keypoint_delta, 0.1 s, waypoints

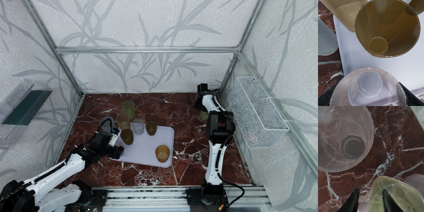R 308 812 649, 26 89 37, 87 -4 -50, 36. L -245 806 358, 23 82 52, 92 -1 -39, 82. Camera 883, 0 77 64, 100 0 0

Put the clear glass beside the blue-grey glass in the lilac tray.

R499504499501502494492503501 L501501501510503493486502504
